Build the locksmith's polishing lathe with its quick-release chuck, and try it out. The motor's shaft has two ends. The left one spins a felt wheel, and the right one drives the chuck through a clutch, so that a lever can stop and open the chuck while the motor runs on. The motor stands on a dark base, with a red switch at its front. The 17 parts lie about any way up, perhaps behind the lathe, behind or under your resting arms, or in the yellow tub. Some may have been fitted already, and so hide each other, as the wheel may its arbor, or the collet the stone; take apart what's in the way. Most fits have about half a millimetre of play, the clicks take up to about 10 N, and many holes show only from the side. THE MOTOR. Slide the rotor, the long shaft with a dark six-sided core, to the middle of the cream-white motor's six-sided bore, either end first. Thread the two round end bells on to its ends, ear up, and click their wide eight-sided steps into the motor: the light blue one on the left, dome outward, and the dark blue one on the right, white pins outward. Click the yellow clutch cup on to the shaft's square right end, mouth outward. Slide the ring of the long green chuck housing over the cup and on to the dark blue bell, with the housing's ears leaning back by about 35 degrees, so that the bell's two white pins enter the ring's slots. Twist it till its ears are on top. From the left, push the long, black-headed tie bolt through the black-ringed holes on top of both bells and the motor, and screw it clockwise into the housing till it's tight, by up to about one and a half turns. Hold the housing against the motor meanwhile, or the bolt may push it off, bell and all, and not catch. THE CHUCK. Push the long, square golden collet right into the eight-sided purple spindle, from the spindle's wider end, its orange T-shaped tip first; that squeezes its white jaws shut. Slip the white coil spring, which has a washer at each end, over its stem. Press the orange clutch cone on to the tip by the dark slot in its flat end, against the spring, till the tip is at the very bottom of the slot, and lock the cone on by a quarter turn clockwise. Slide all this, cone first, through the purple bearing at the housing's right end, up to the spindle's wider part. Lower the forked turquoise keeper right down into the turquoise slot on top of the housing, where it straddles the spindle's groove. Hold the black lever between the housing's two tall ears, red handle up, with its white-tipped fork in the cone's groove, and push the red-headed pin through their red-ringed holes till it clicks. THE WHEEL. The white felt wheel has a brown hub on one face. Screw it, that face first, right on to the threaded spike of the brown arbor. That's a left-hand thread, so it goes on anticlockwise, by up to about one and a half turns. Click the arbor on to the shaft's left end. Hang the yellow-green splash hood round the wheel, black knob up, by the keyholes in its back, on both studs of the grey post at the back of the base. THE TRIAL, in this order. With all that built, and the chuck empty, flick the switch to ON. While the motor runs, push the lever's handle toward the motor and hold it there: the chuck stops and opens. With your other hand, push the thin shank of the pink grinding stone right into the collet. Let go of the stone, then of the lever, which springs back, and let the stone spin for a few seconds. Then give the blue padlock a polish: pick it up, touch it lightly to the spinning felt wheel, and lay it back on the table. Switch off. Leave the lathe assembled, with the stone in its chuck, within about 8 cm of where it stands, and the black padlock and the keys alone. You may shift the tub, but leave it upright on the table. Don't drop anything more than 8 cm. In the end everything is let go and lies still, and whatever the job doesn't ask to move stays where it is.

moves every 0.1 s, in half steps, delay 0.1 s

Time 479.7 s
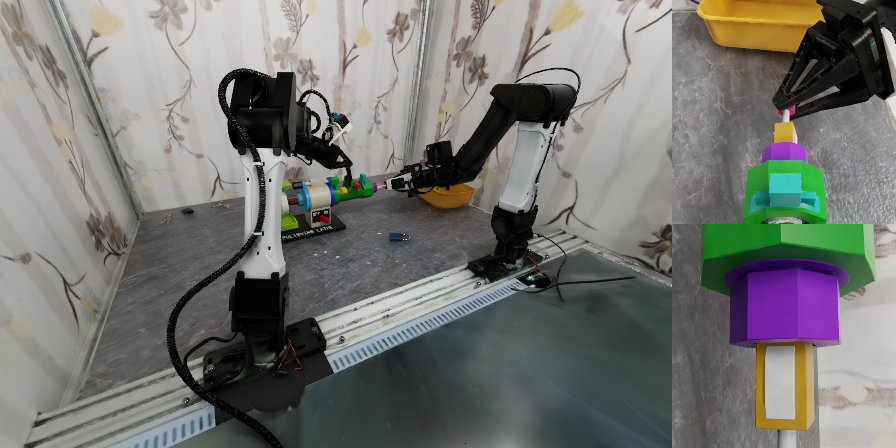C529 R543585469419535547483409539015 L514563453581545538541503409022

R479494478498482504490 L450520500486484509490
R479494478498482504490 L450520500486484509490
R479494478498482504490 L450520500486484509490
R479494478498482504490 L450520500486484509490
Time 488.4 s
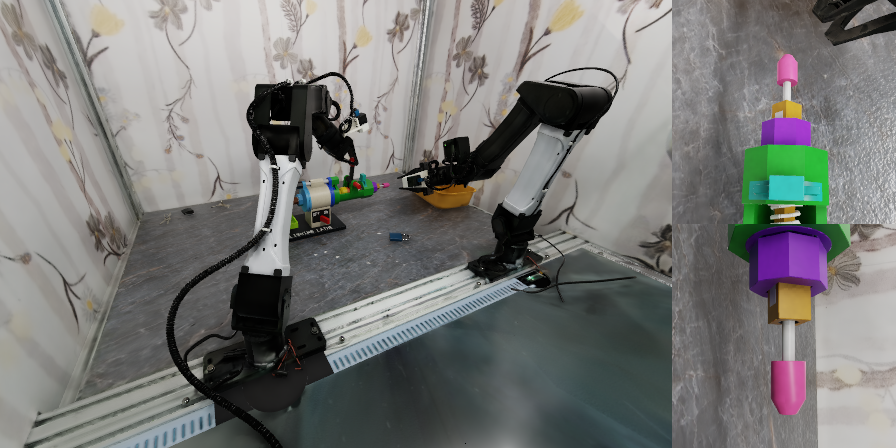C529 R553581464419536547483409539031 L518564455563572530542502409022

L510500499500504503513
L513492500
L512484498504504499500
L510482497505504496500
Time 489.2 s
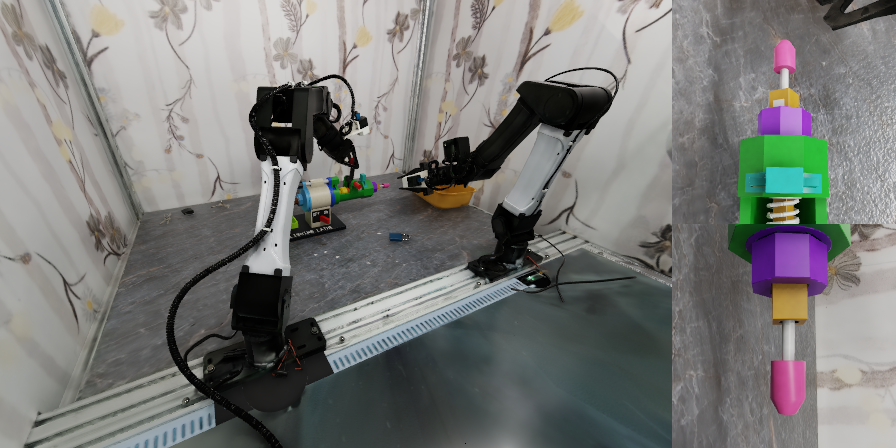C529 R553581464419536547483409539031 L517566454561574528541501409035

L479452484505502496500
L483448483506502495500
L485444482508502494500
L485448482505502493500
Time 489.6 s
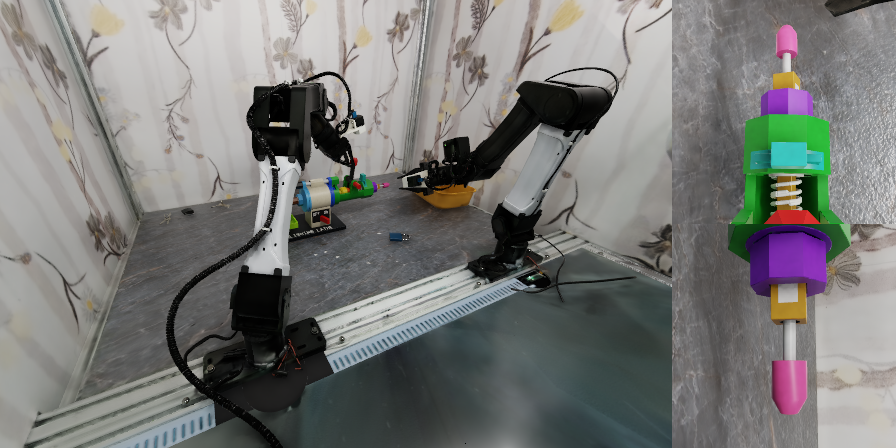C529 R553581464419536547483409539031 L514564454560575528541501409035

L485448482506502492500
L486446480506502492500
L488446479506502492500
L492450481506502492500
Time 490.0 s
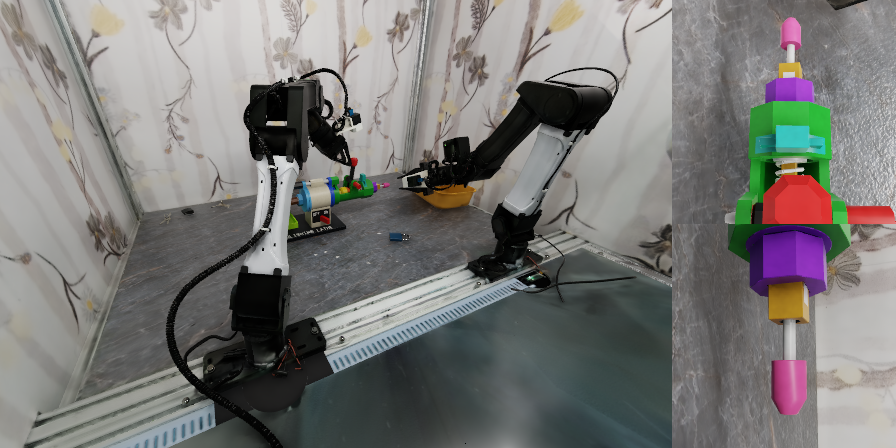C529 R553581464419536547483409539031 L511563453560575528541501409035

L496452483506502492500
L500456487506502492500
L501460486504502492500
L500460487505502493500
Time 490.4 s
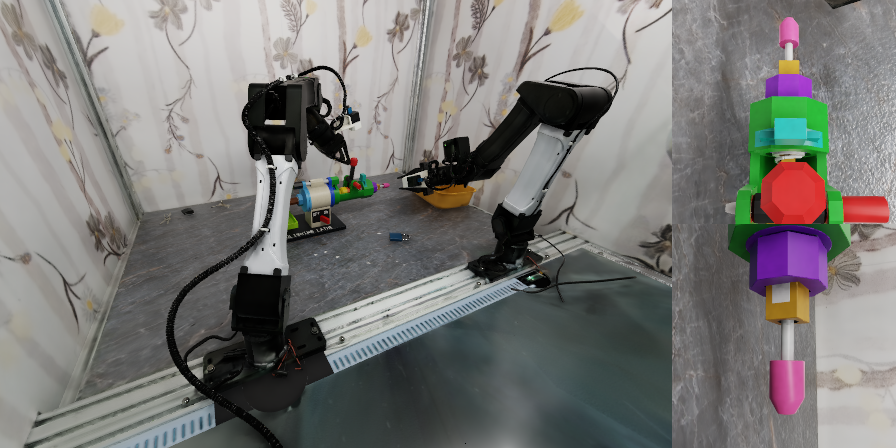C529 R553581464419536547483409539031 L510562452560575528541501409035

L501458489506502492500
L501464492505502493500
L501470494505500493500
L500486497
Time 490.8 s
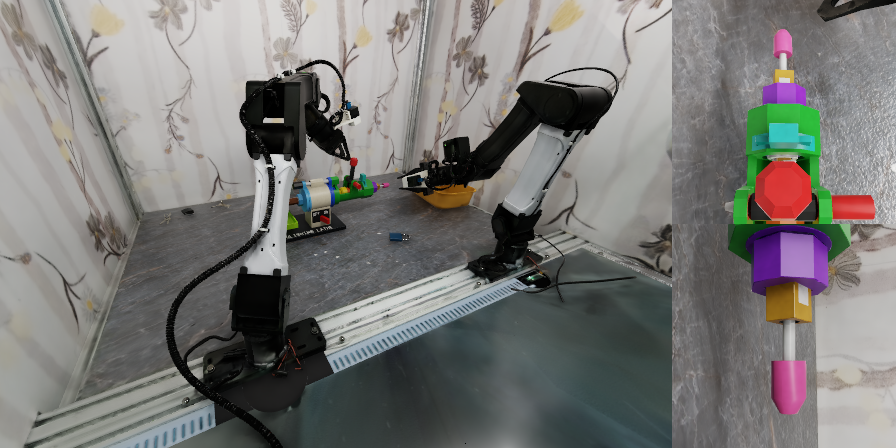C529 R553581464419536547483409539031 L511557451562573529540502408035

hold
L501510502
L500514503
L500512503
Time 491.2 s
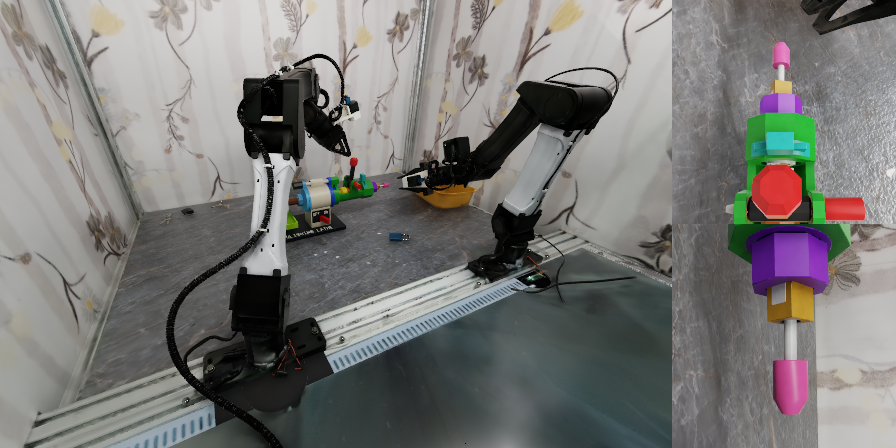C529 R553581464419536547483409539031 L511556450563572529540502408035

L499508506
L500506503
L500504503
L500504503
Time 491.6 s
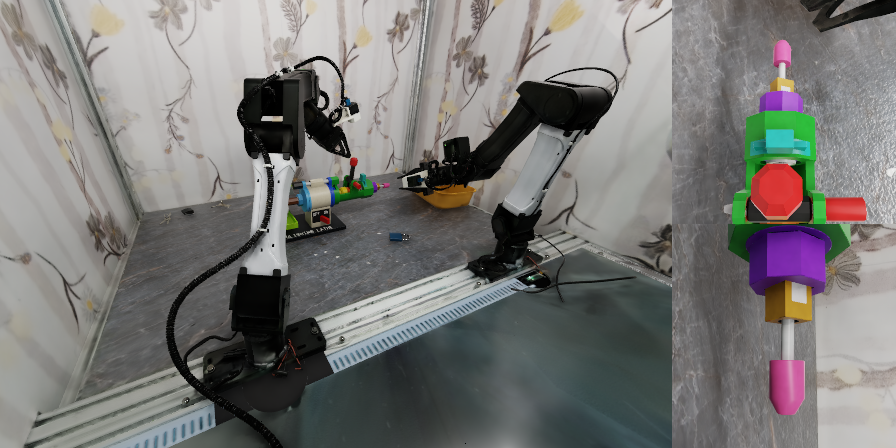C529 R553581464419536547483409539031 L511557451563572529540502408035

hold
hold
hold
hold
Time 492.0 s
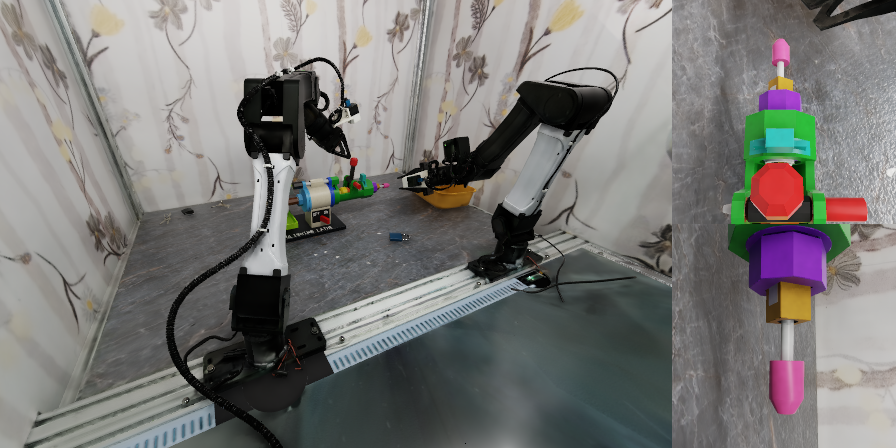C529 R553581464419536547483409539031 L511557451563572529540501408035

hold
hold
hold
hold
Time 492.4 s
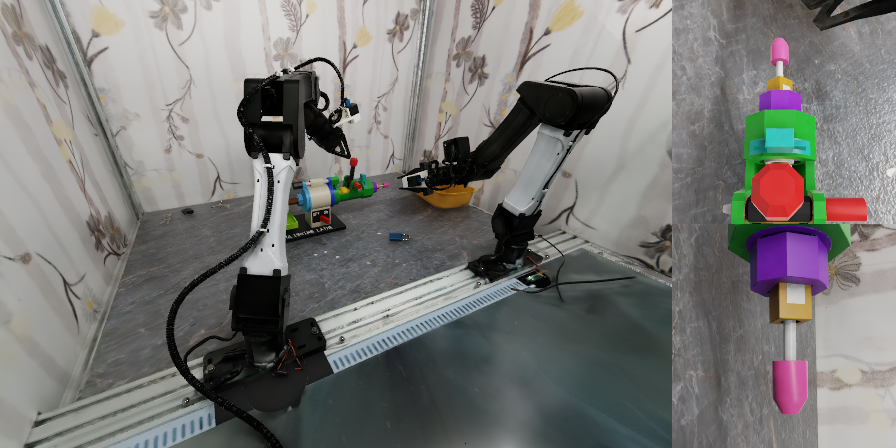C529 R553581464419536547483409539031 L511557451563572529540501408035

hold
hold
hold
hold
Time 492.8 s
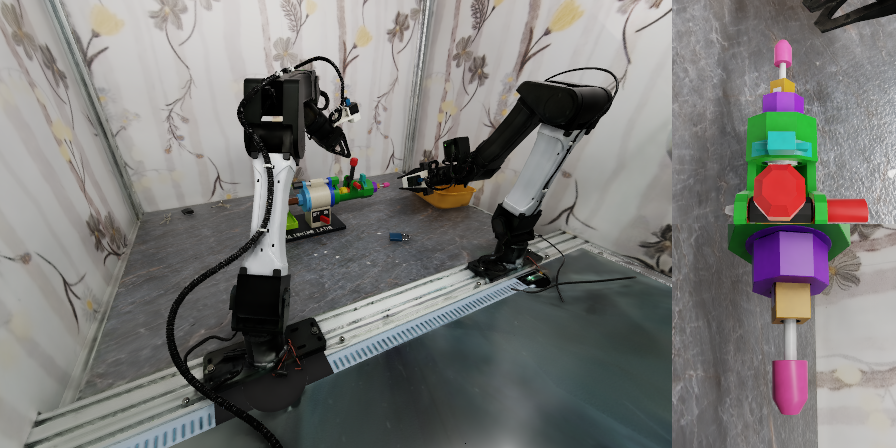C529 R553581464419536547483409539031 L511556451563572529540502408035

hold
hold
hold
hold
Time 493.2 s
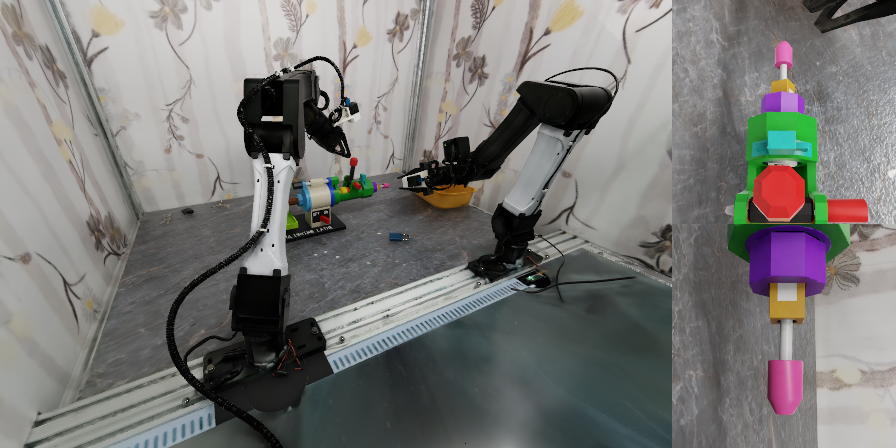C529 R553581464419536547483409539031 L511556451563572529540502408035

hold
hold
hold
hold
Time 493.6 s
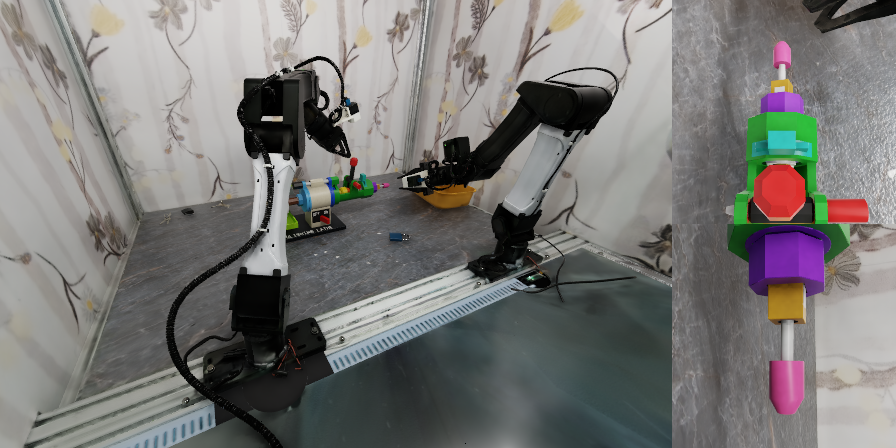C529 R553581464419536547483409539031 L511556451563572529540502409035

hold
hold
hold
hold
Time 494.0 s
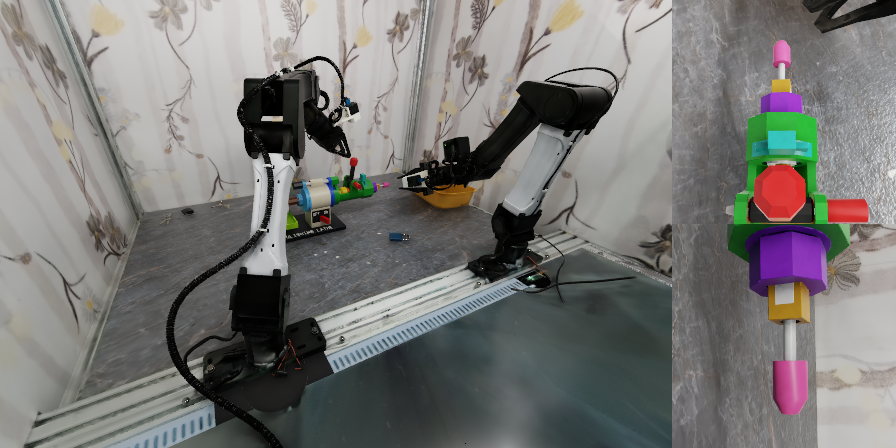C529 R553581464419536547483409539031 L511556451563572529540502409035

hold
hold
hold
hold
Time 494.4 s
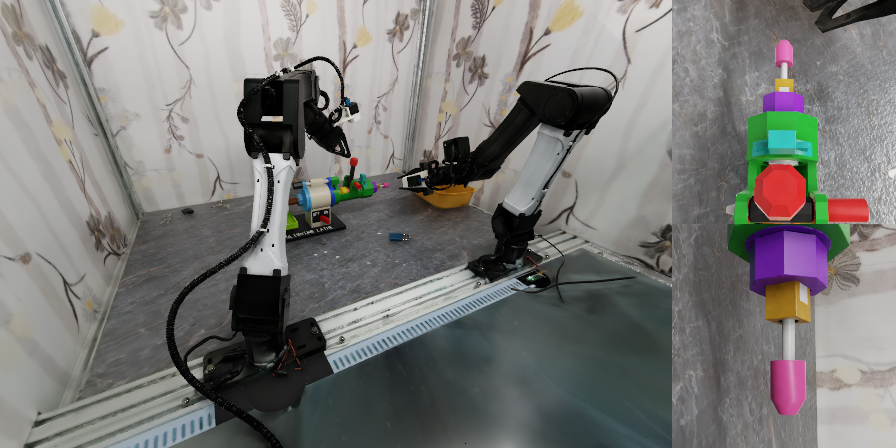C529 R553581464419536547483409539031 L511556451563572530540502409035

hold
hold
hold
hold
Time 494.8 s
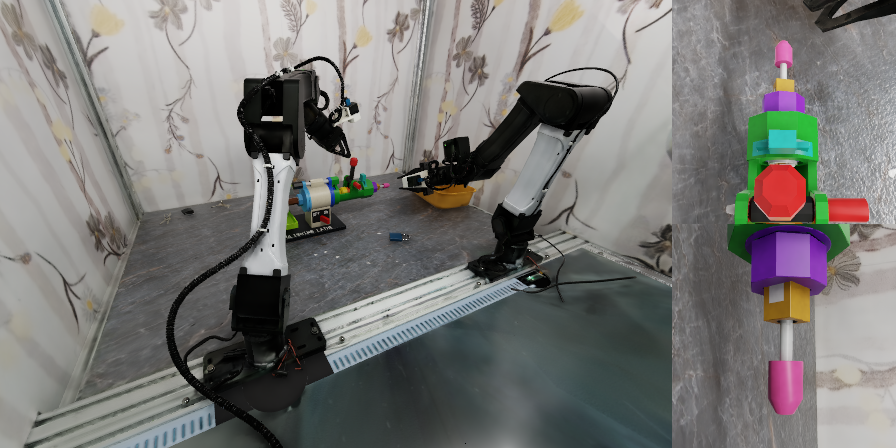C529 R553581464419536547483409539031 L511556451563572530540502409035

hold
hold
hold
hold
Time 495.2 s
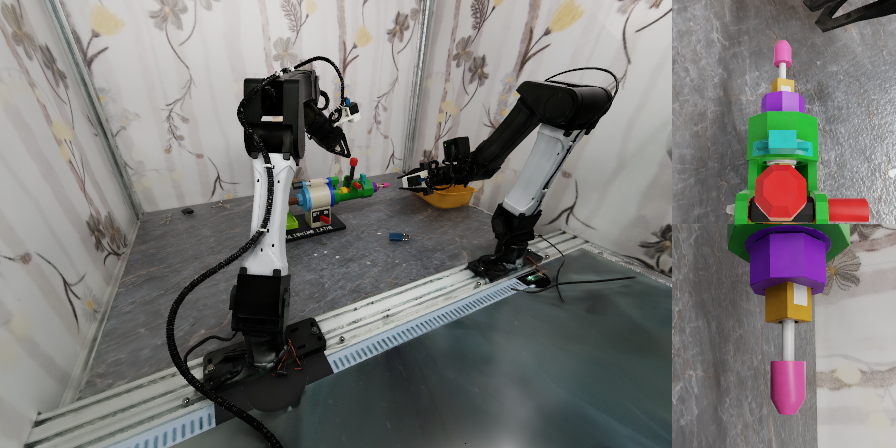C529 R553581464419536547483409539031 L511556451563572530540502409035

hold
hold
hold
hold
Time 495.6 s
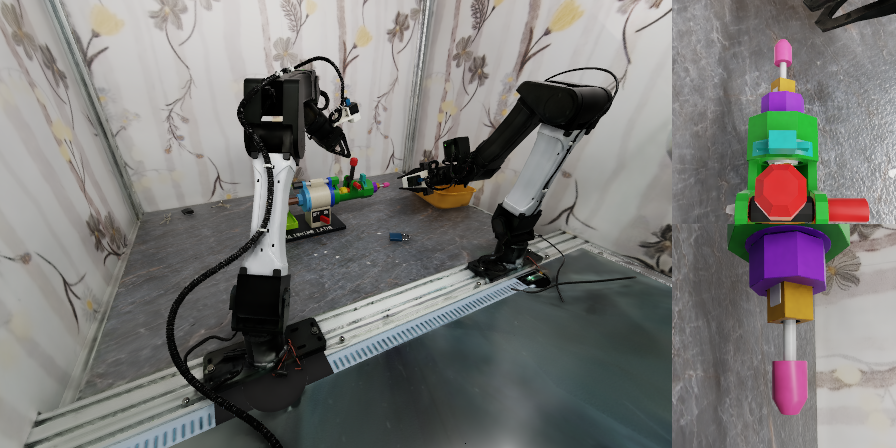C529 R553581464419536547483409539031 L511556451563572530540502409035

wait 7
R501506486490502501500 L471498493499490498500
R504512473479506499500 L442496486497478497500
R505520462469506500500 L420492479497470497500
R507530458462510498500 L405464480506464498500
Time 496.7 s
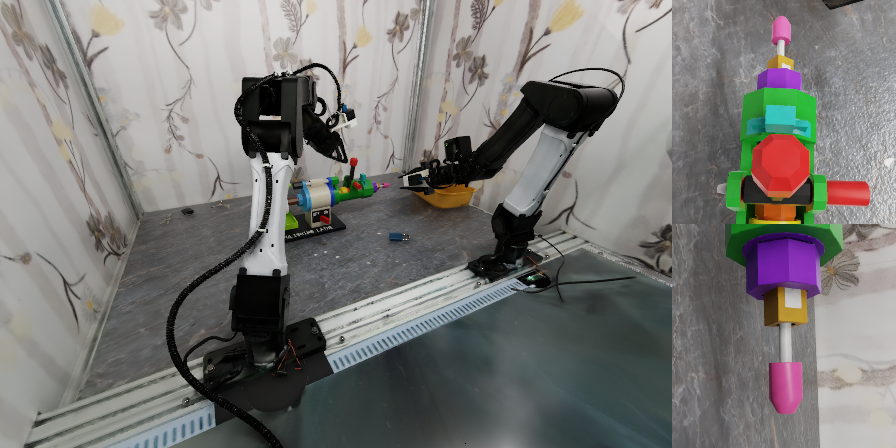C529 R554579462419536547485411542031 L504563448561574528547494412035

R507542452455510496500 L408438483516464497500
R507546450454510494500 L415438482516466497500
R509546451454510494521 L415450482513466497500
R510548450452510493521 L413462484510466497500
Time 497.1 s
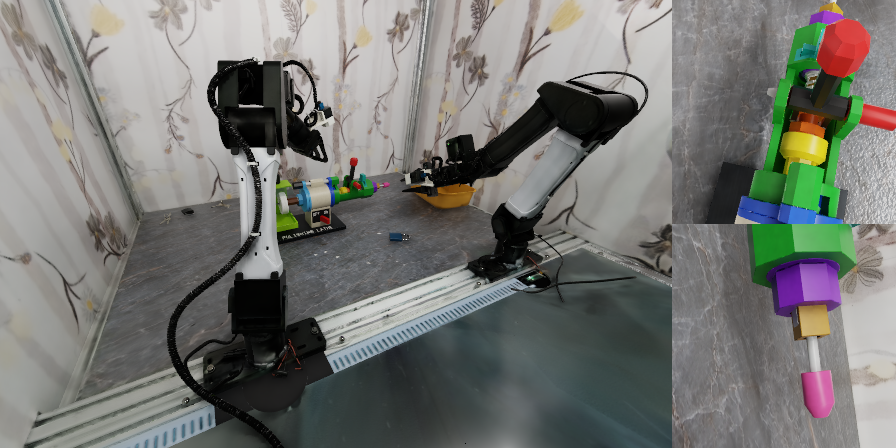C529 R555581456421542544488419557041 L490557445555573540562496422035

R509548448452510493512 L415468482509466498500
R510548447452512493500 L414466481509466498500
R511548444452512493500 L414462481510466499500
R512548446452512493500 L415460480510466499500
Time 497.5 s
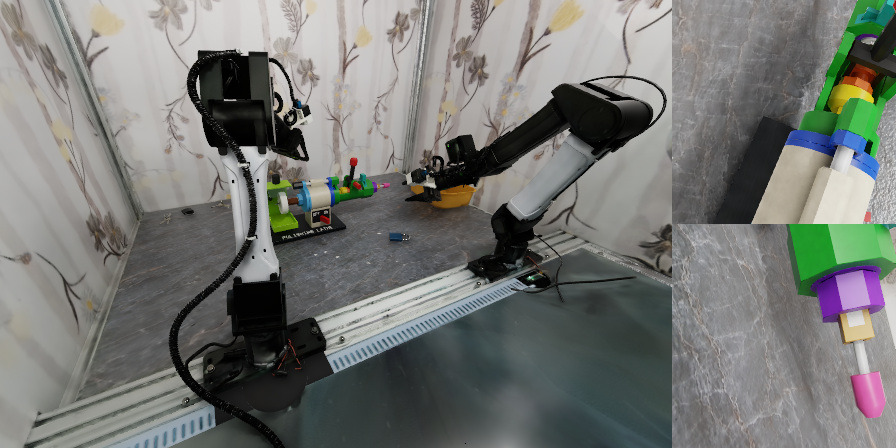C529 R556584450422550538490430571052 L476557443548573549575494434035

R512546446452510493500 L414462478508466501500
R512546446452510493500 L413464476507466499500
R511544444454510492500 L414466475507466499500
R511544441454510492500 L413468474507466499500
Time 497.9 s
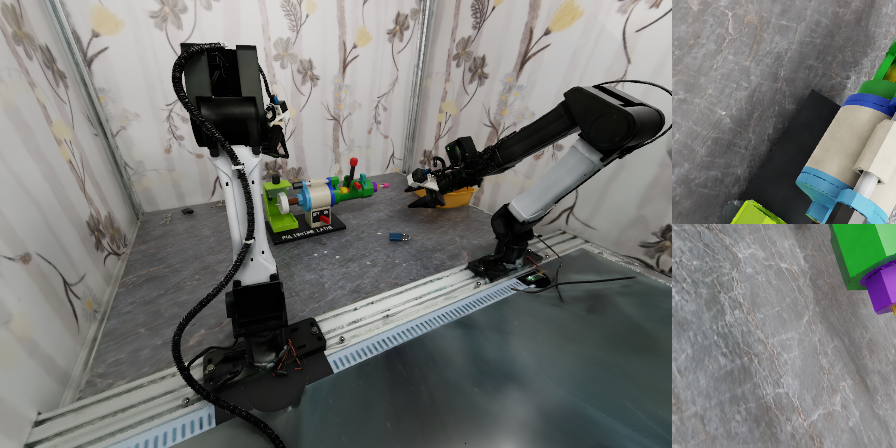C529 R557588444424556532494444583052 L461554440539573556585493449035

R514544442454510492500 L413468474506466501500
R514544442454510492500 L416468474507466502500
R514544442452510493500 L416468474507466502500
R513542440452508493500 L417466473507466502500
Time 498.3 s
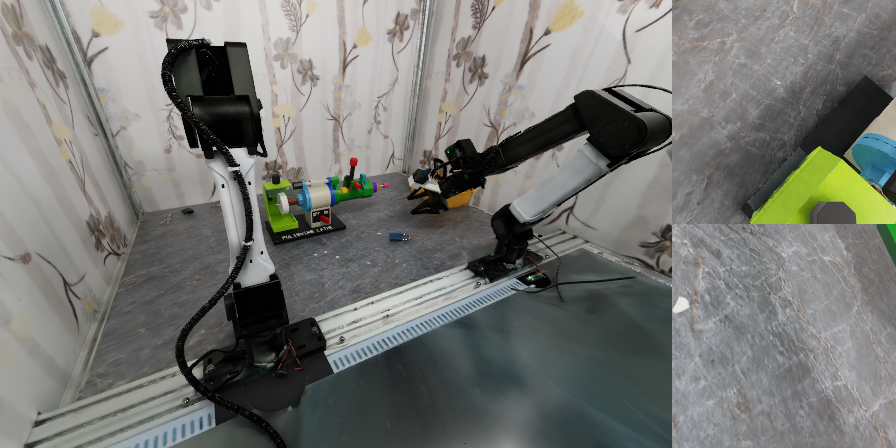C529 R558591438425562525498460591052 L447553437530573562593492465035

R511540441455508493500 L421466474507468502500
R507532450464504494500 L442468481507476502500
R508532444461504496500 L470470489508486504500
R509530443459504495500 L491468495509492505500
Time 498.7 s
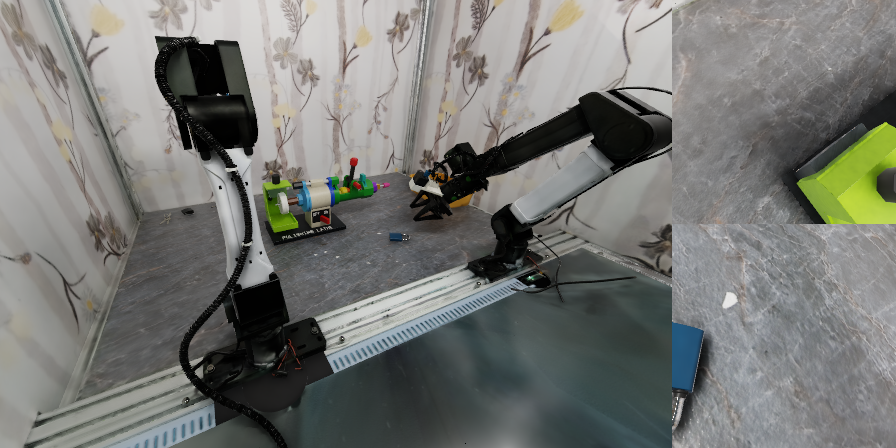C529 R559594433427566520502474596052 L436553434522574564597491477035

R508532438458504496500 L497468497509496505500
R505526446466502497500 L497468497509496505500
R505524449467500498500 L500468497511498504500
R503520453469500497500 L500468497511498507500
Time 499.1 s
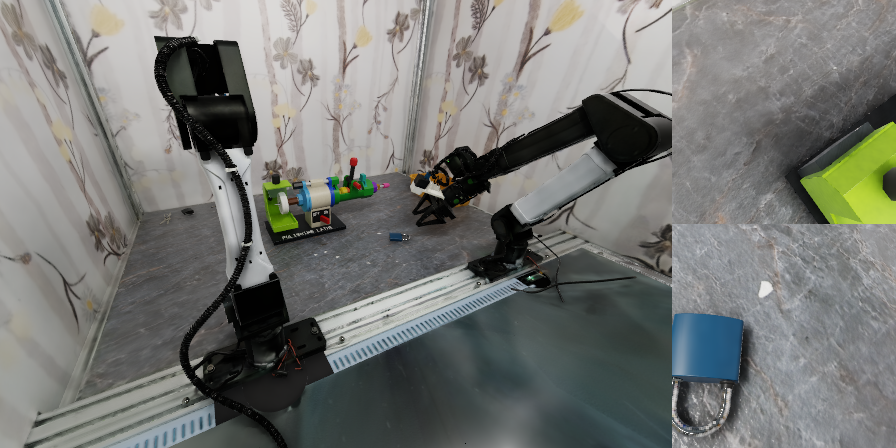C529 R560596428428568514506486599052 L436552434521574564597490479035

R504520455470498499500 L500470497509498505500
R504520455472498497500 L499482498508500504500
R504520455472498497500
R504520455472500497500 L498510501
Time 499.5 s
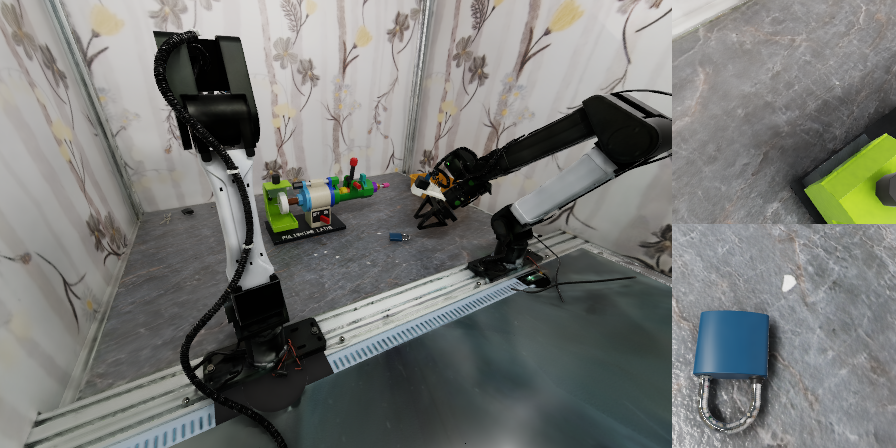C529 R560597426428569510508493600052 L436547434519571568598494479035

R504518458475498498500 L498510501
R502514462479496497500 L498506501
R503512469483496498500 L498506501
R503510472486494499500 L498504501
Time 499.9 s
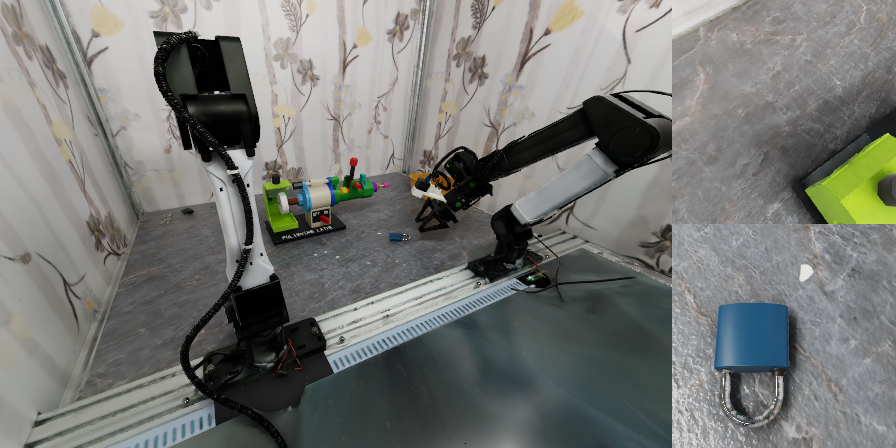C529 R561599424428569507509500600052 L436548434519571568598494479035

R501510473487494497500 L501504502
R502510475487494497500 L501504502
R501508479490496498500 L501506502
R500506484493496498500 L501504502
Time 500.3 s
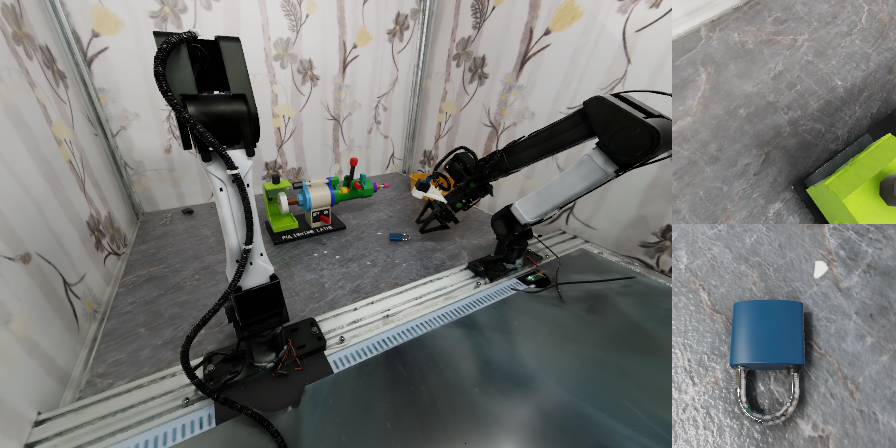C529 R561599422429570503508504600052 L436548434519571568598494479035

R499504490 L501504502
R502502496 L501506502
L501504502
L501504502
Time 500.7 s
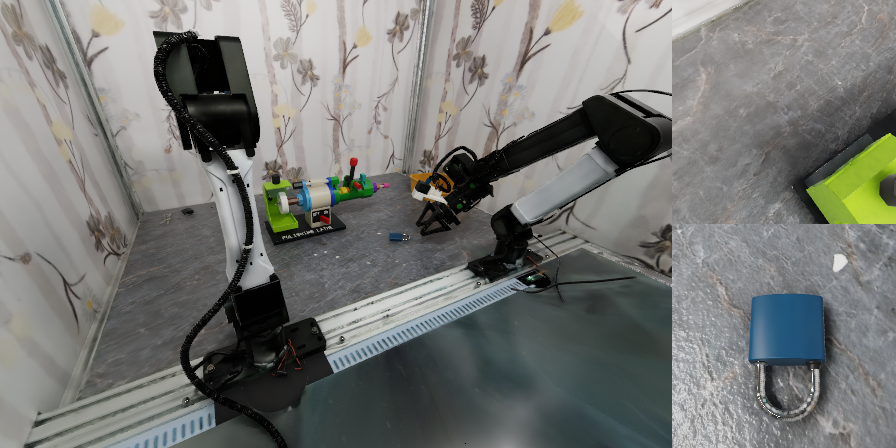C529 R561600420429570501507506600052 L436548434519571568598494479035

hold
hold
hold
hold
